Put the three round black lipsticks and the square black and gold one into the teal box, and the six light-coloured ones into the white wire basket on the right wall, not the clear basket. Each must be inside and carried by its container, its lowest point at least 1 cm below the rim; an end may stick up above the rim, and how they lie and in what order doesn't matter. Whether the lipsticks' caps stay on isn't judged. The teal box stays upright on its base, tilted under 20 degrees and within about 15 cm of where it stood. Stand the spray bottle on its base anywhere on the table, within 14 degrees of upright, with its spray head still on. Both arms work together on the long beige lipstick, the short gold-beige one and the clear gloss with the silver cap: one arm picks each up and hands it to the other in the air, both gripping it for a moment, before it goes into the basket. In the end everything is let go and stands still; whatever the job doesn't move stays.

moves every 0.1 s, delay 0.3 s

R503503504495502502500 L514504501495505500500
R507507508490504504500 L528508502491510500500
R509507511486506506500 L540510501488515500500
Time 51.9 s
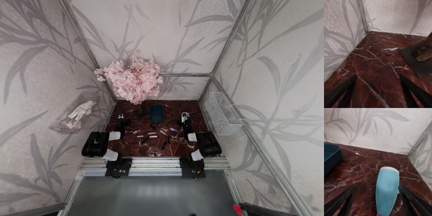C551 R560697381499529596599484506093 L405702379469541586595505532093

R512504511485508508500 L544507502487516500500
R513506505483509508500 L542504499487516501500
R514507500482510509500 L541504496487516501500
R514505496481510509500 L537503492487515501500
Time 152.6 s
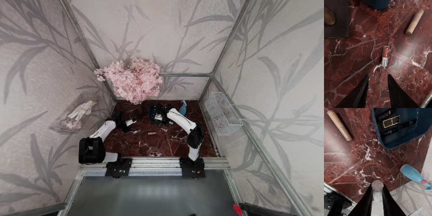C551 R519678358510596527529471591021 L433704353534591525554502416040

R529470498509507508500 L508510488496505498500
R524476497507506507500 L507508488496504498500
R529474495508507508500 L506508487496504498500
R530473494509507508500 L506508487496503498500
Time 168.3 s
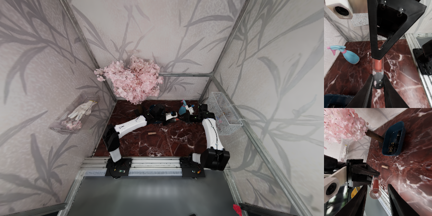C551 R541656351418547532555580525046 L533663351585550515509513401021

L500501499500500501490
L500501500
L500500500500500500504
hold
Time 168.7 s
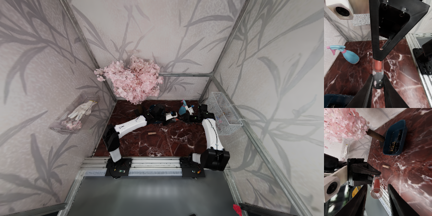C551 R540656350417546531554580525046 L533663351585550514509513401021

L500499500501500500490
R501500500500500499468
R500500500500500499468 L500499500500500500504
R500500500500500499483
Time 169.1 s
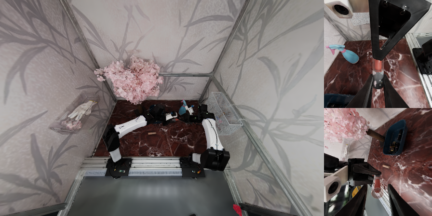C551 R540656350417546531554580525046 L533663351585551514509513401021

R500500500500500499493 L500499500500500500490
R500500500500500499493 L500499500
R500500500500500500493 L500499500500500500504
L500499500
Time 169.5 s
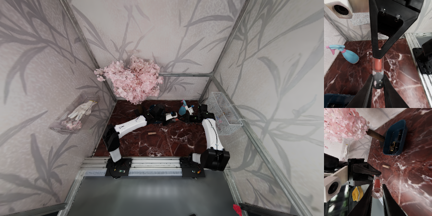C551 R540656350417546531554580525022 L533663351585551514509513401021

L501500500500500500490
L501499501
L501499501500500499504
L501500501500500499519
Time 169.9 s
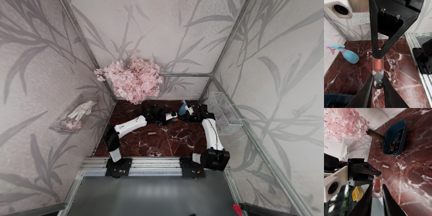C551 R540656350417546531554580525022 L532663351585551514509513401021

L501500501501500499518
L501500500500500499512
hold
hold
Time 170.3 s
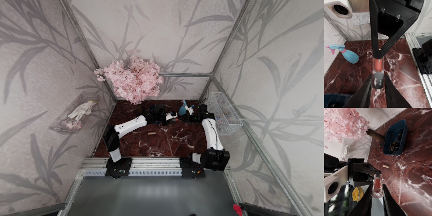C551 R540656350417546531554580525022 L533663351585551514509513401038

hold
R513494501501501496490 L486500499500499502500
R526488501503502492490 L473499499499499504500
R534485502507503485490 L463508500498497507500
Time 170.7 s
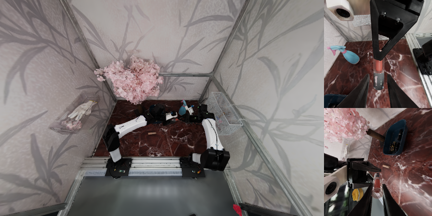C551 R540656350417546531554580525022 L533662351585550515509514401038

R536489501509503480490 L457514501498497510500
R532496498508502477490 L461520499498497511500
R532499498507503475490 L467525498497498512500
R533498499507504474490 L470529498497498513500
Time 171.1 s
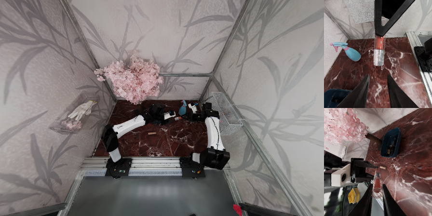C551 R548650352424552538563572529022 L526664353583553517512513402038

R533496499508505473490 L470529499497498513500
R535492498509507473490 L470528499497497513500
R536490497509507473490 L469529498497497513500
R538486497509508472490 L469529497497497513500
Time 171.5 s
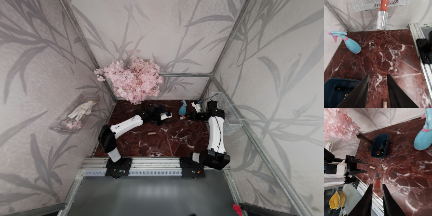C551 R557648352439565546579553531022 L519670354577561517512513402038

R540485497509509472490 L468528497497497513500
R542482497508510472490 L467526497497498513500
R544479496508511473490 L467525496497498513500
R546475496509511473490 L467525495497498513500
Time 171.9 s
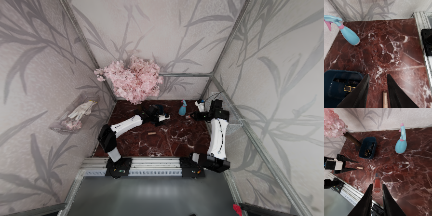C551 R566644351460572556591528530022 L513679355570569518513512402038

R546474496508511474490 L467526493496498513500
R536480496506508480490 L473519493496499510500
R535478498506508482490 L473517492496499510500
R537477498506508482490 L474517492497499510500
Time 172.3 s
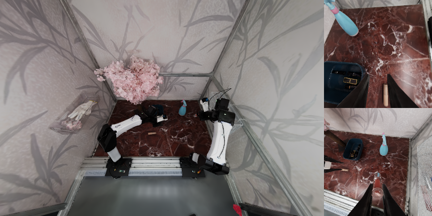C551 R578636349484573566598502521022 L507685356563576517514511402038

R537475499506508483490 L474518491496499510500
R538473500506508482490 L473518490496499510500
R540473501506508483490 L472517490496499510500
R543472502506508483490 L472518490496499510500
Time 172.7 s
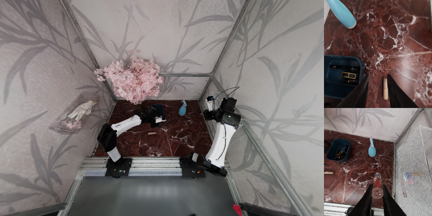C551 R587629348501570572598485513022 L502690355557580517514511402038

R546470501506508482490 L469519489495499511500
R546469500506508482490 L466520488495499512500
R543475500504507483490 L464522487494499513500
R540480501502506485490 L462523485494500514500
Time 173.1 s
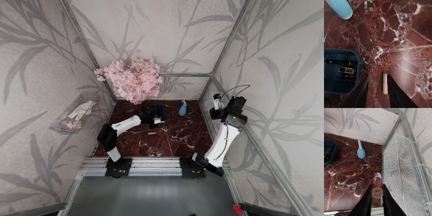C551 R598621346517564575596471503022 L497694355552584515514509401038

R538489502499504489490 L463521483493500514500
R539494502498504491490 L462521482493500514500
R537503501496503494490 L462520481492501513500
R533509502495501497490 L461520480492501514500
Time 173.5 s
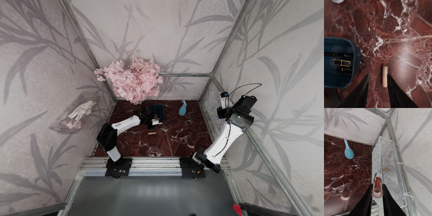C551 R609615344529560575591460496022 L490700354543589513514508401038

R528514503494499500490 L461519479492501514500
R526517503494498502490 L461519478492501514500
R523521502493498504490 L468514480493501511500
R521522501493498505490 L476508483494501508500
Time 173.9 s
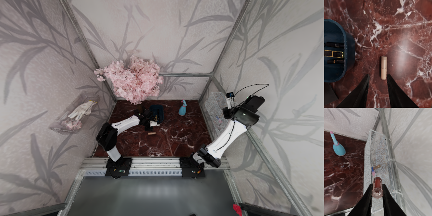C551 R619618344534563570590457495022 L482705352535593509513505401038

R519523502493499506490 L483503486495500505500
R519524501494499507490 L486502487496500504500
R517525501493500507490 L486502487496500504500
R516526501493500507490 L487502487496500504500
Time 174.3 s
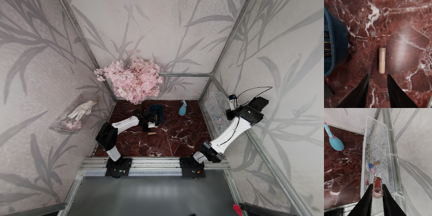C551 R625625343530571564593462498022 L478708350529595506512503401038

R511521502494500505490 L489501489496500504500
R510520501494501505490 L493500493498500502500
R509520500494502504490 L496500496
R510522500493502504490 L498500498
